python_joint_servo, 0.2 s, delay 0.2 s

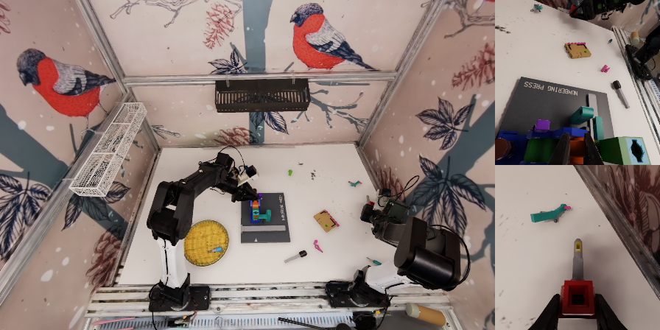R joints -31 86 22 24 -11 -5, 314 -455 48, 74 -22 -64, -33 -94 -5, 30. L joints -19 113 80 -43 60 52, 331 36 138, -17 -86 -48, -94 0 34, 14. Camera -119 63 883, 64 0 -77, -2 -100 -1
right.servo_j([-0.541, 1.493, 0.390, 0.413, -0.196, -0.090])
right.gripper.move(0.030)
left.servo_j([-0.338, 1.976, 1.403, -0.756, 1.053, 0.905])
left.gripper.move(0.014)

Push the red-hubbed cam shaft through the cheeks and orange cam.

right.servo_j([-0.503, 1.561, 0.538, 0.191, -0.505, -0.316])
right.gripper.move(0.000)
left.gripper.move(0.010)
